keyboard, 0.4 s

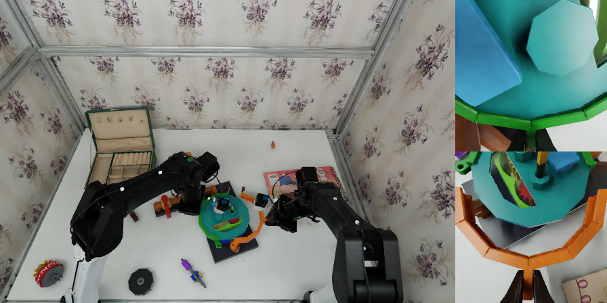R 144 787 381, -56 82 9, 16 0 99, 9. L -98 801 421, 0 100 0, -16 0 -99, 9. Camera 867, 1 76 65, 100 -2 0

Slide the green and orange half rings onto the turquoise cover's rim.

R> x9 L> d3 x3
